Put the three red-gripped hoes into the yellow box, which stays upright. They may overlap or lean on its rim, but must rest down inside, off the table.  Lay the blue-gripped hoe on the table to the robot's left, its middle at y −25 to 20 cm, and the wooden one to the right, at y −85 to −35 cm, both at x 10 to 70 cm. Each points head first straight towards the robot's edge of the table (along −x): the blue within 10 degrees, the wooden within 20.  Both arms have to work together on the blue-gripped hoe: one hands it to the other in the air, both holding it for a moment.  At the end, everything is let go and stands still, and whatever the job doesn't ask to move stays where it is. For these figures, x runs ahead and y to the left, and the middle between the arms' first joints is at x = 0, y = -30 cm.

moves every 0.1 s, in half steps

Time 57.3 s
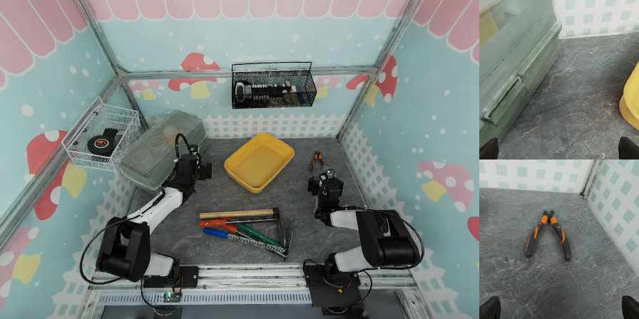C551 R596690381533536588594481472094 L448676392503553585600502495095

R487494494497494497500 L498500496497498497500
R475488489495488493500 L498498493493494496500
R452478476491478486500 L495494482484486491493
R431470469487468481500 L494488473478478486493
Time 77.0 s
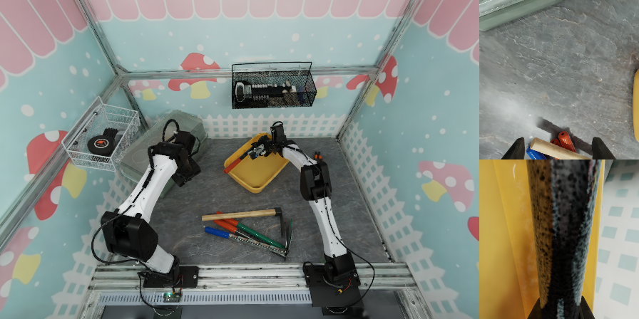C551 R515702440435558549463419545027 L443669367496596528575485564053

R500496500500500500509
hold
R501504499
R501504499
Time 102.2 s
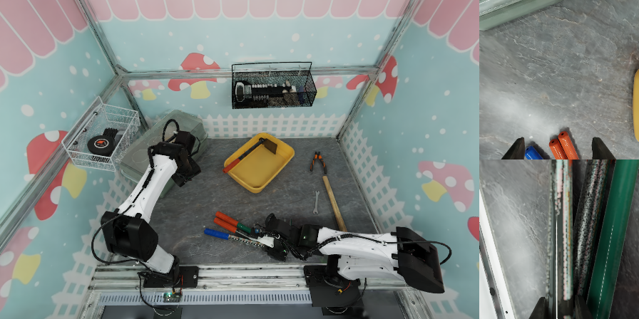C551 R518705309455588512531503595020 L443669367496596528575485564053

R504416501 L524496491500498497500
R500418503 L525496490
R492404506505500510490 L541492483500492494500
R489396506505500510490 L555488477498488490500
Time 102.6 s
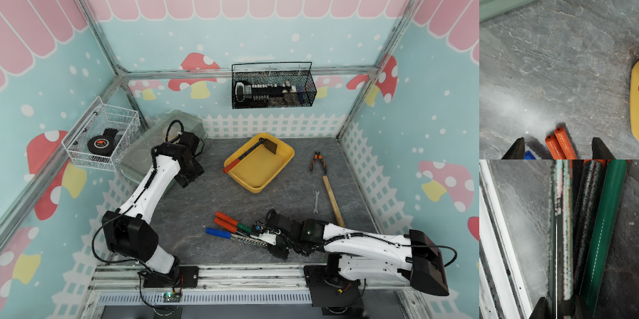C551 R520696308459591510531504595020 L448669365497596527574484565053

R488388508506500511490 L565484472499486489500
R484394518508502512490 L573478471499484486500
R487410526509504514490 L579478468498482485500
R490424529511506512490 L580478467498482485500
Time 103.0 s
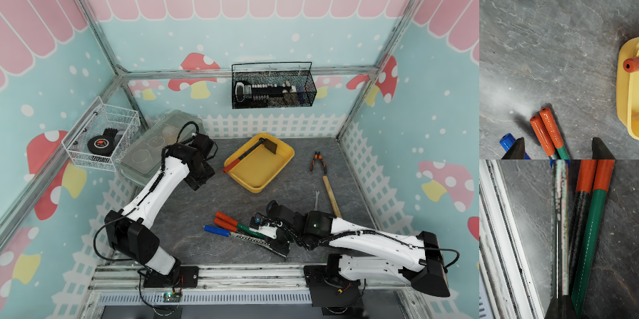C551 R518682310455589511533504594001 L460667360501596527571480568053

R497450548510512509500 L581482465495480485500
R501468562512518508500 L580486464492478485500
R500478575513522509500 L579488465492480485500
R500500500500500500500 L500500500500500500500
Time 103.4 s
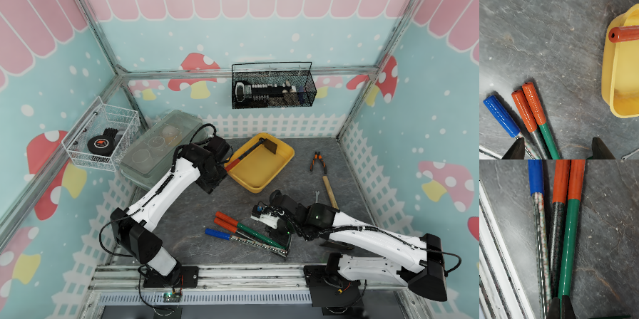C551 R519680317455588517542504591000 L472664355506596526566477572053

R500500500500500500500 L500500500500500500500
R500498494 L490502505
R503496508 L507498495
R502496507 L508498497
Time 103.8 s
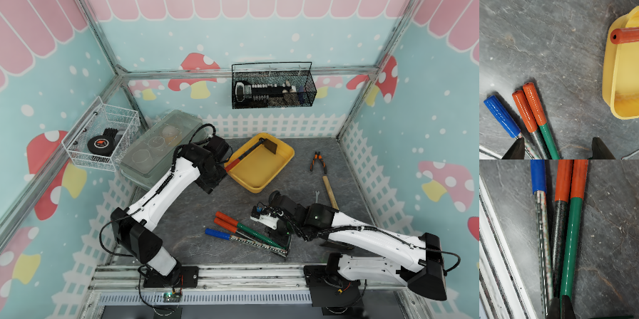C551 R519680316456588515541505591000 L471665356506597525565477572053

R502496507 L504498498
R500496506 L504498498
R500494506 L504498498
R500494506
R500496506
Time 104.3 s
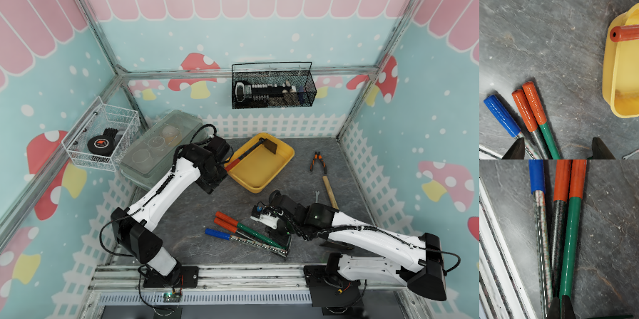C551 R519680316456588515541505591000 L472665356506597525566477572053

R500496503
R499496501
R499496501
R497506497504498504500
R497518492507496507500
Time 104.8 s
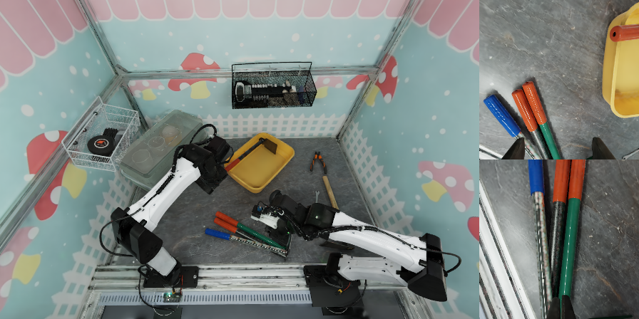C551 R519680316455588516541505591000 L472665356506597525566477572053

R496542483509494511500
R493556478511492512500
R489548482512492513500
R483536493514494515531
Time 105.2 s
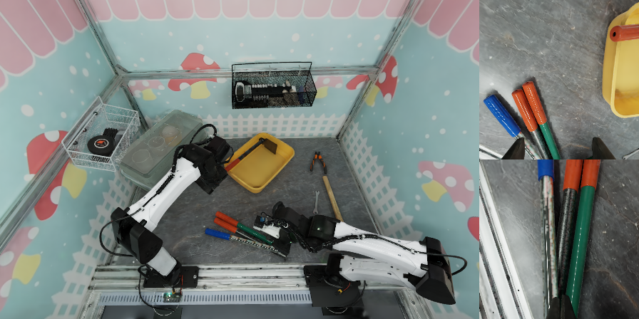C551 R520689312451586516537503593005 L472665356506597525566477572053

R480524501512496516531
R482522503509498514519
R486518501509498511500
R487516499509496511500
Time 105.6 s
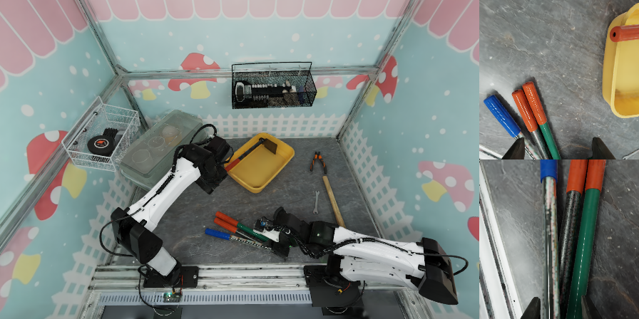C551 R519693311447583518535502594030 L472665356506597525566477572053

R489514498508496509500
R490516499506498508500
R490516499507498507500
R491514498507498507500
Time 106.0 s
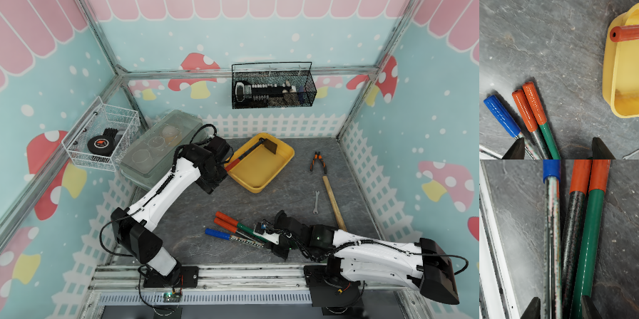C551 R518696311444581519534501594030 L471665356506597526566477572053

R493508499506498505500
R493502502504498504500
R495500503
R497502503
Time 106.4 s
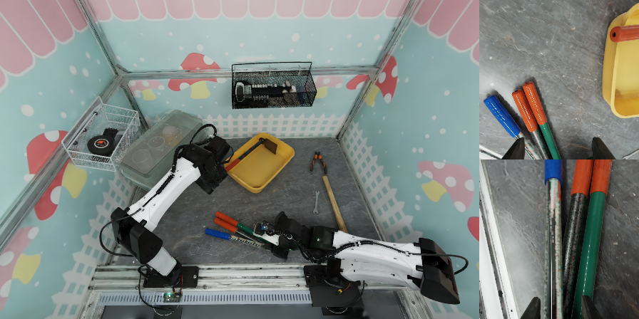C551 R518696311443580520533500594030 L471665356506597526566477572053

R499504501
R497504500
R497504500
hold
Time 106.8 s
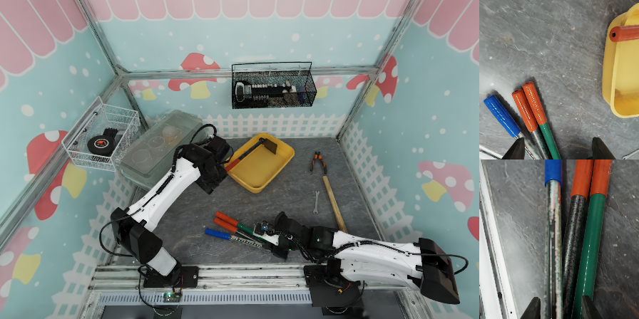C551 R517696311442579520533500594030 L471664356506596526566477572053

hold
R503504500
R503504500
hold
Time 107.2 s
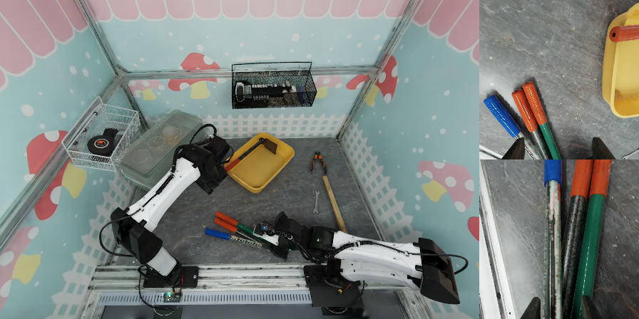C551 R518696311442579521533499595030 L471664356506596526566477572053

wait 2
R498506493497500497500
R496512486496498496500
R499524486494498492500
R502532491492500488500
R504524498494502492500
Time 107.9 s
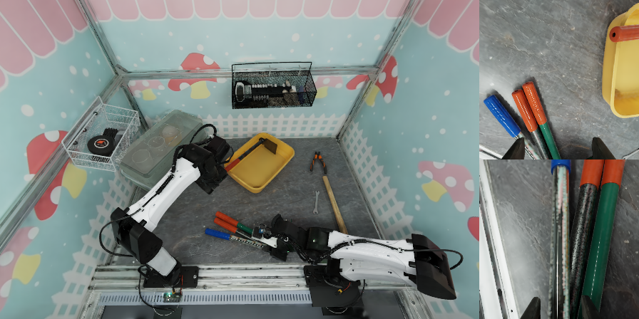C551 R518701309447583517530500595030 L471664356506596526566477572053

R504522498494504492500
R504516498495504493500
R504520498494504492500
R504518498495502493500
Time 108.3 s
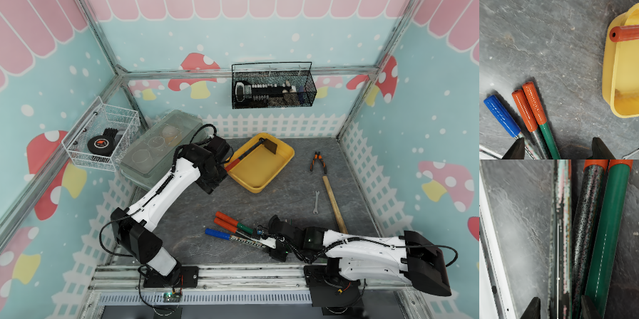C551 R519704309451586516530500595030 L471664356506596526566477572053

R503516497495502493500
R503514497494502495500
R504516498495502493500
R503512497496502496500
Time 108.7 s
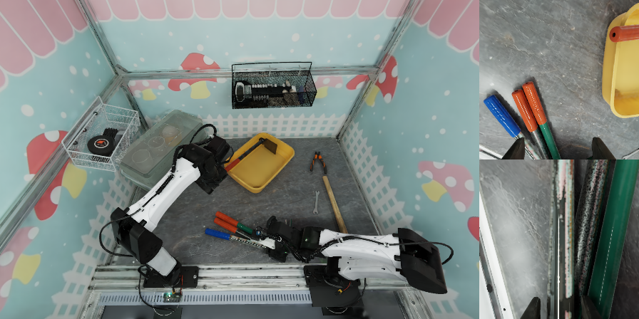C551 R519707308454588514530500595030 L471664356506596526566477572053

R501506499
hold
hold
hold
R501502499497502500470
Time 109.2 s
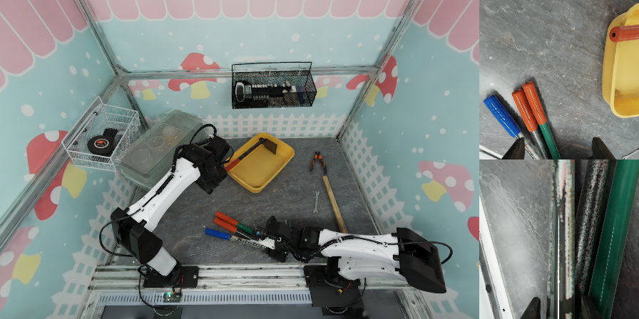C551 R519707309455588515531500595025 L471664356506596526566477572053

R501502499497502500470
R502504494496502499482
R502504494496502499481
R502504494496502499481
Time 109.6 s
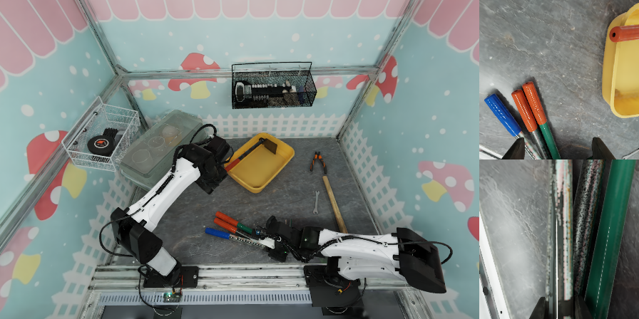C551 R519707309455588516532500595020 L471664356506596526566477572053

R502504494
R501502496
R502502494
R502504494
